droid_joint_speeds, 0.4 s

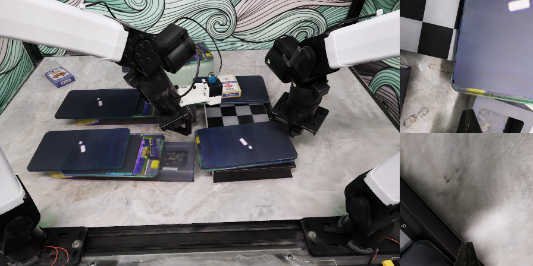R joints 24 79 43 -44 12 63, 236 -239 52, 24 -13 -96, -63 -77 -6, 0. L joints -47 98 65 -39 9 27, 231 14 76, 10 -34 -94, -97 -25 -1, 0. Camera -218 -13 508, 71 -1 -70, -3 -100 -2

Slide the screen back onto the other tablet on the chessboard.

[0.00, 0.00, 0.00, 0.00, 0.00, 0.00, 1.00, 0.00, 0.01, 0.02, -0.02, -0.01, -0.01, 1.00]
